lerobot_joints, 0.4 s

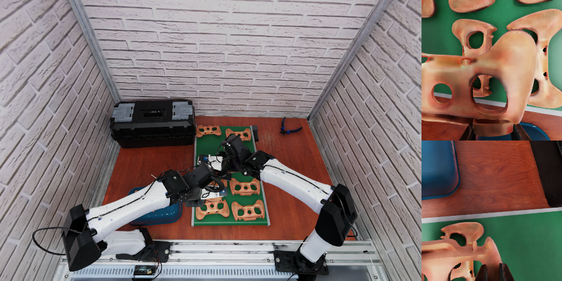R joints 48 99 82 -33 -12 -42, 292 65 182, 25 61 -75, 96 -5 29, 12. L joints -51 70 59 -55 -8 38, 192 100 159, 35 -23 -91, -94 -8 -34, 29. Camera -110 72 900, 60 1 -80, 6 -100 4
{"right_j1.pos": 47.8, "right_j2.pos": 99.5, "right_j3.pos": 82.2, "right_j4.pos": -33.1, "right_j5.pos": -12.1, "right_j6.pos": -41.5, "right_grip.pos": 13, "left_j1.pos": -50.6, "left_j2.pos": 69.6, "left_j3.pos": 58.6, "left_j4.pos": -54.5, "left_j5.pos": -7.8, "left_j6.pos": 38.0, "left_grip.pos": 31}

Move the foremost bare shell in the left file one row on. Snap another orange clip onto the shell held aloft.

{"right_j1.pos": 48.0, "right_j2.pos": 99.6, "right_j3.pos": 82.4, "right_j4.pos": -33.0, "right_j5.pos": -11.6, "right_j6.pos": -40.9, "right_grip.pos": 0, "left_j1.pos": -47.4, "left_j2.pos": 76.0, "left_j3.pos": 65.0, "left_j4.pos": -59.9, "left_j5.pos": -2.6, "left_j6.pos": 38.6, "left_grip.pos": 0}
